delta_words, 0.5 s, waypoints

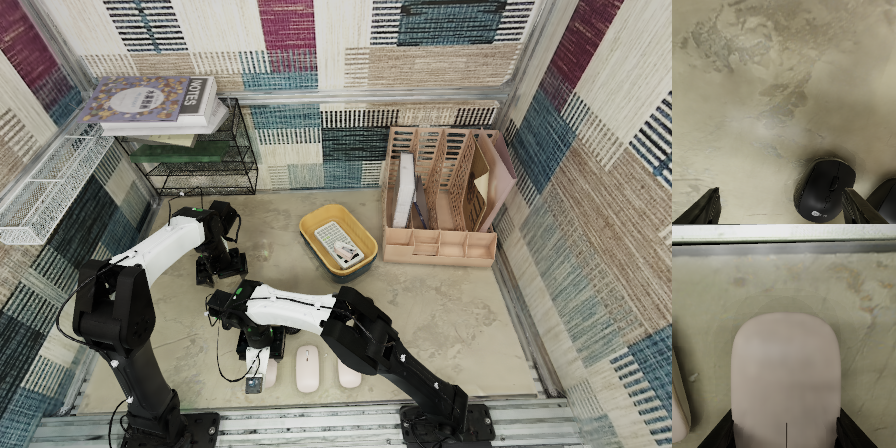R -181 835 257, 0 98 -19, -100 -1 -2, 55. L -301 783 446, 0 100 -2, 96 1 29, 76. Camera 875, -1 78 63, 100 1 0

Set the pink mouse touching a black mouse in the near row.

R right 4 down 17 near 9 tipnear 3 ccw 1 tipright 1 open 17 L tipaway 0 open 1
